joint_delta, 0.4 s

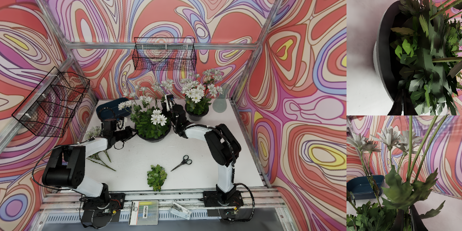R joints 35 110 67 38 4 7, 481 5 216, 86 49 -9, 48 -87 -11, 5. L joints -5 87 38 8 36 -33, 364 177 90, 55 -64 -54, -5 -67 74, 4. Camera -145 -34 857, 64 -2 -77, -2 -100 1

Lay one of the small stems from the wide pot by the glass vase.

R468380423351442379498 L501509492463488497499
